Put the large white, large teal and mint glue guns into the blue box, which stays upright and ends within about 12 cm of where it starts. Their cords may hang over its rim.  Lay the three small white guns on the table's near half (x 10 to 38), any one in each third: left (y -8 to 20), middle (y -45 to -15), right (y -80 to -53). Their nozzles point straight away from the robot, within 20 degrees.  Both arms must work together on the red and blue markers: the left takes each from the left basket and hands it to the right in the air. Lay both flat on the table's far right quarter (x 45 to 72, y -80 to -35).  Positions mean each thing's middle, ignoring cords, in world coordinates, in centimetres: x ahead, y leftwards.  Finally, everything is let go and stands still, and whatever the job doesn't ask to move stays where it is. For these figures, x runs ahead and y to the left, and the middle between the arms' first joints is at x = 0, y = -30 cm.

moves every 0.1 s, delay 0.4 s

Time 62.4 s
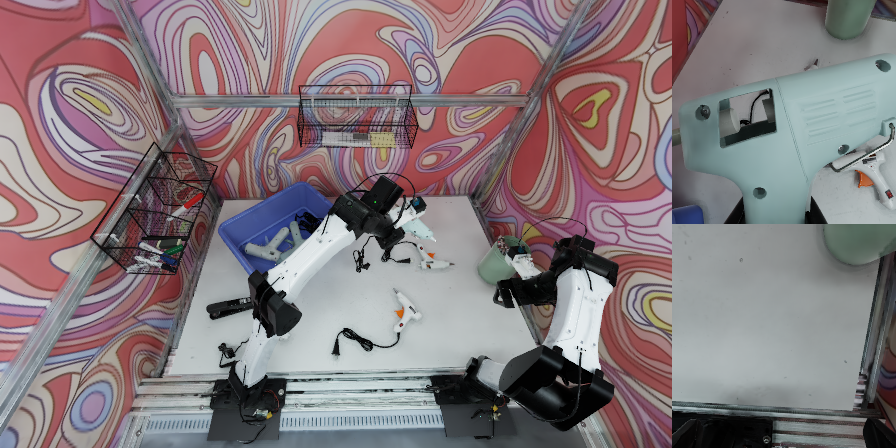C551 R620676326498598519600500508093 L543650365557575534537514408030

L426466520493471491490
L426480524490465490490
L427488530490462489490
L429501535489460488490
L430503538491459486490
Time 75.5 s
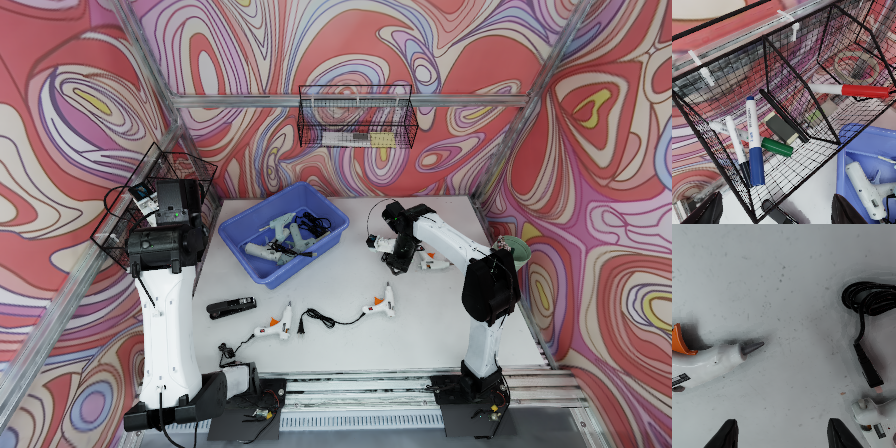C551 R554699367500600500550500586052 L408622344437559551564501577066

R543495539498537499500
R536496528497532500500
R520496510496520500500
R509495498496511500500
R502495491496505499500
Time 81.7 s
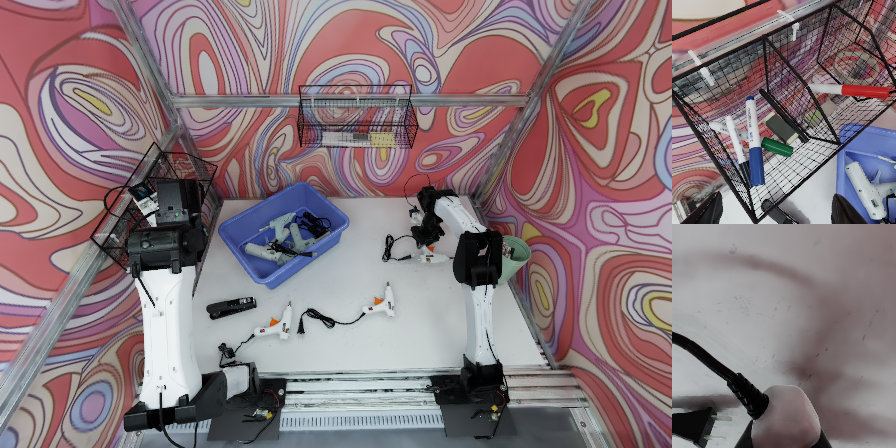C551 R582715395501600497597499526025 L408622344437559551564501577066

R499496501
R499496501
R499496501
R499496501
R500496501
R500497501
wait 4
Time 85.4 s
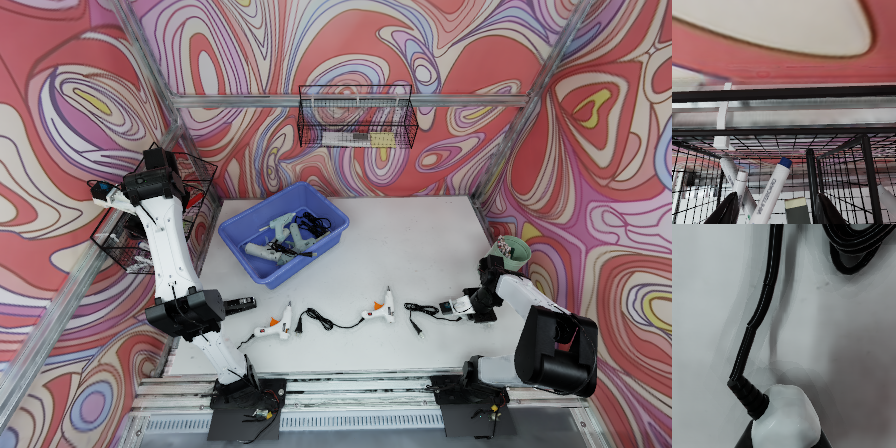C551 R606718331501600503493497600026 L379632355423564505505499600047

R500507493496500500500 L499499496
R501503496 L499500498
hold
hold
hold
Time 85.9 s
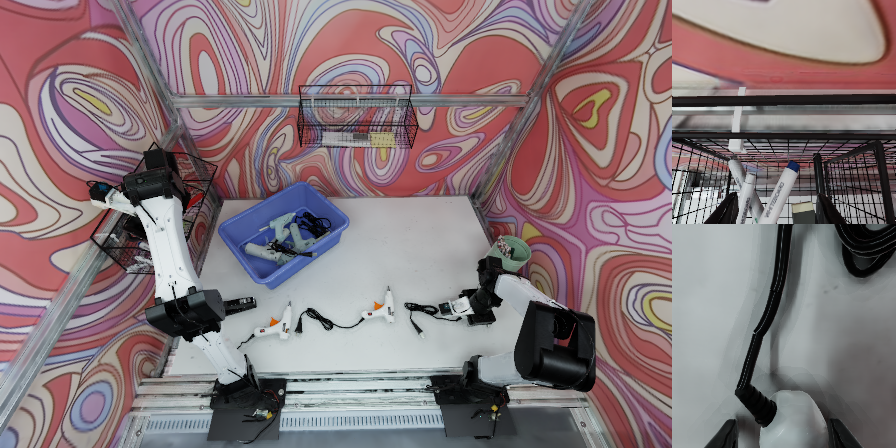C551 R606721330500600500493500600051 L378631353422562502503500600047

R501486500 L501505500
R500472500 L502510500500500498500
R498448501501501501500 L503516500500500497500
R497429502502502501500 L504516499503500496500
R481424503505510507500 L505516499505501494500
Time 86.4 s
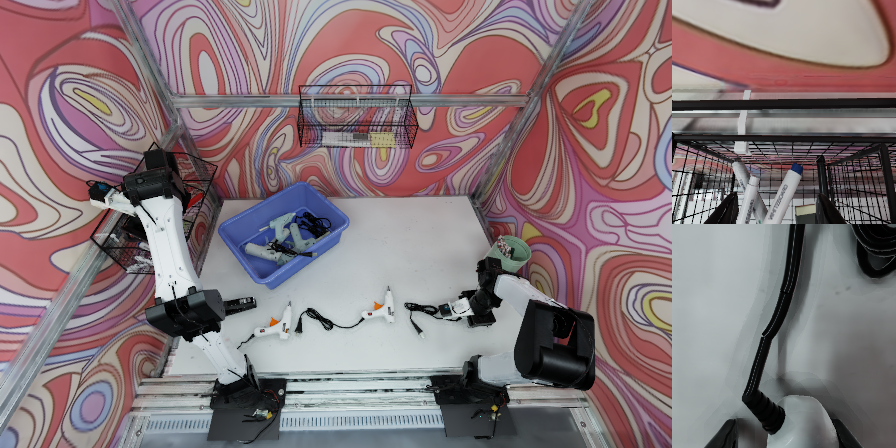C551 R606721330501600499493501600051 L378631352421562501502501600047

R465429500505518514500 L505516500507501493500
R447441499505528524500 L505517502507501492500
R435447502506534531500 L506519504507501492500
R429449507506539537500 L506518505507501492500
R427447512507541540500 L506516505506501492500
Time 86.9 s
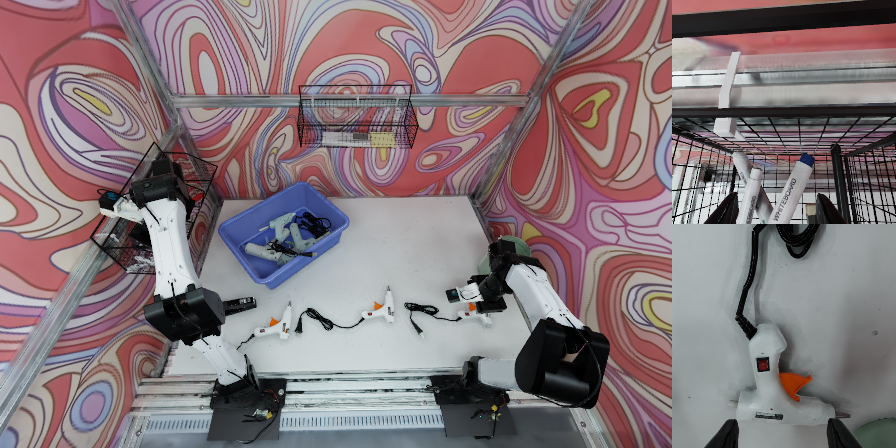C551 R606701335501600507497493600051 L378639351424565496501508600047

R427445517505542543500 L505512504507501493500
R427443520504542545500 L505509504506501494500
R428440524502540547500 L505505503506502495500
R429437527502538549500 L505501503506502496500
R430433529500536551500 L505501502505502497486
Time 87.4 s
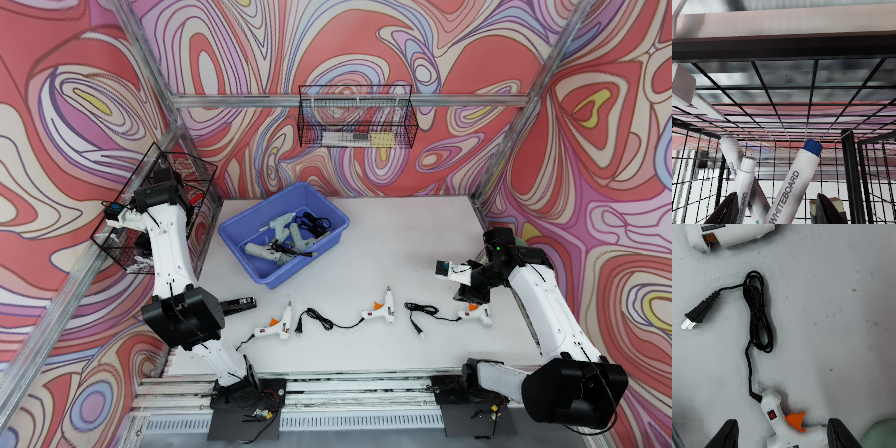C551 R585683337474594521537490593051 L379647351429571496501507600047

R430431530499534553500 L505501502505502497486
R431432529496530555500 L505502502504502497486
R432432529494527556500 L505502502504501497493
R433428530494524558500 L505501502504501497500
R435424530494522558500 L505502503504502497500
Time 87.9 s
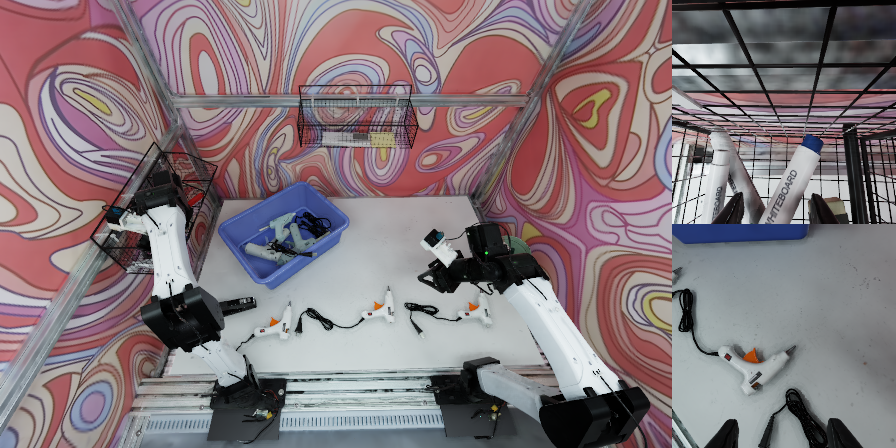C551 R559667344446574540572517567051 L379650351432573497501505600037

R446429529495518552500 L505502503504502497474
R456435527496515547500 L505502502504502497474
R475446519500511534500 L506502503503502496486
R488457512503508523500 L505502503503502497486
R496465506505505515500 L504502502502501497486
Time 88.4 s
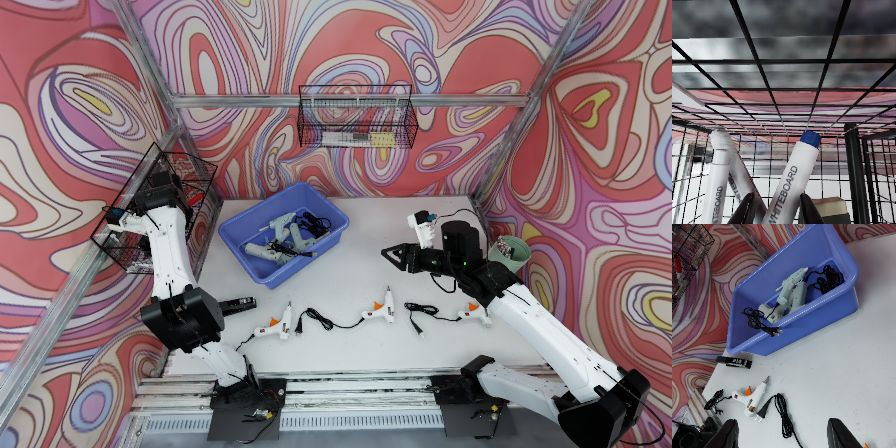C551 R533651351425542551564565541051 L379650351432573497500504600022

R498472503506503511500 L504502502501501498490
R498475501506501509500 L503501501
R498478500506500507500 L503501501
R498480499506500506500 L502497501
R499484499505500504500 L501492501500501502490
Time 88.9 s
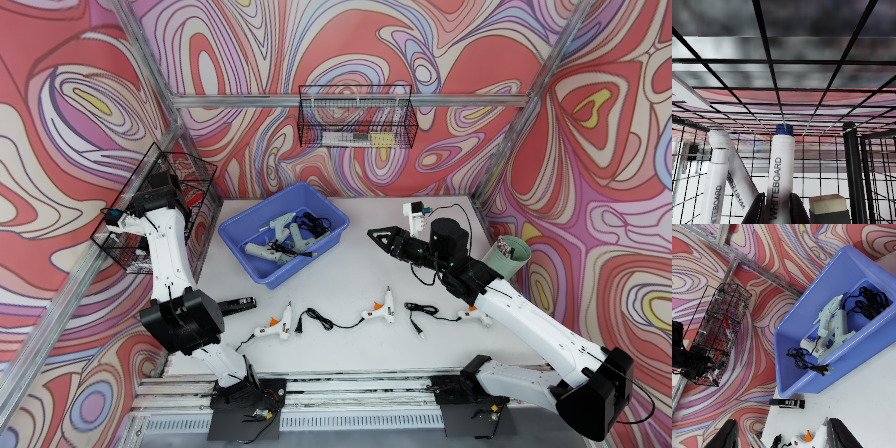C551 R525642357423524558548582529051 L379650351433574499501501600016

R500488499504500503500 L500484501500501504490
R501492499 L499478501500500507490
R501495499 L498470501500500509490
R501498499 L494468499498499511490
L490466497496498513490
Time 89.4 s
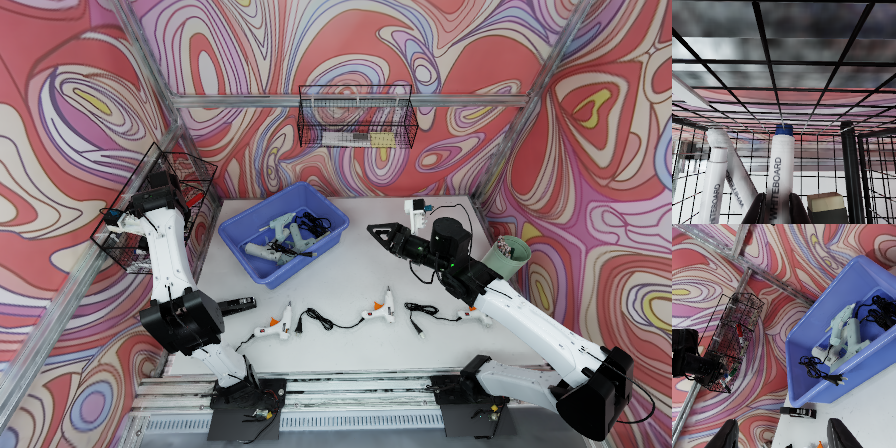C551 R524638358422518560544584532051 L379649352433574500501500600015

L488467496495497515490
R500502500 L496466495494501515490
R500502500 L504464494494505515490
R500502500 L511468493494508513490
L515471491495510511490
